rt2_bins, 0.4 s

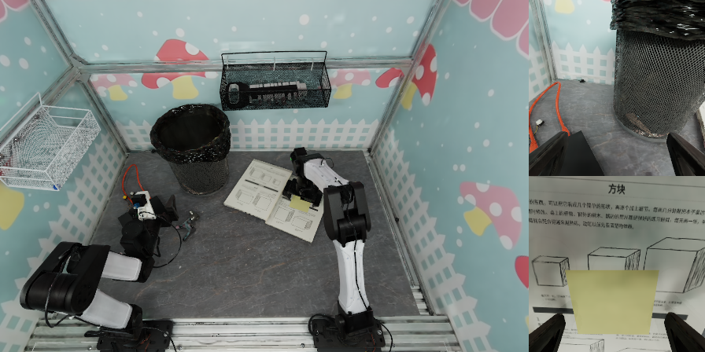R 444 -213 31, 8 -3 -100, -38 -92 0, 89. L 374 290 143, 100 3 -7, 3 -99 10, 94. Camera -115 -62 882, 63 -1 -78, -1 -100 0

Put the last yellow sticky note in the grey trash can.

0 128 127 119 128 128 128 10 128 128 128 128 128 128 0
